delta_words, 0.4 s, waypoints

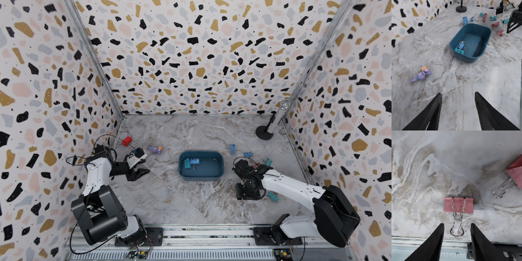R 245 848 284, -4 100 -2, 100 4 1, 43. L -225 737 387, 70 59 40, 50 0 -87, 60. Camera 891, 1 77 64, 100 -2 0

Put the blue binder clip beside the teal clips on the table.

R left 1 up 42 away 2 tipaway 1 ccw 1 tipright 1 open 1 L right 0 open 1
